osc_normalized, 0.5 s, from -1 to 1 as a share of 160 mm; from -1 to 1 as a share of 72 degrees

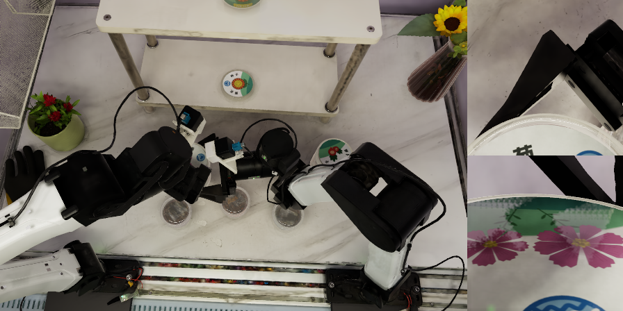R 199 93 155, -16 99 0, 99 16 0, 82. L 200 90 211, 51 -32 -80, -51 -86 2, 82. Camera -41 -5 868, 36 1 -93, 4 -100 0

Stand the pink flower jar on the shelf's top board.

[0.000, -0.002, -0.003, -0.001, 0.001, -0.003, 0.09, 0.001, -0.005, 0.006, 0.000, 0.000, -0.001, 0.11]
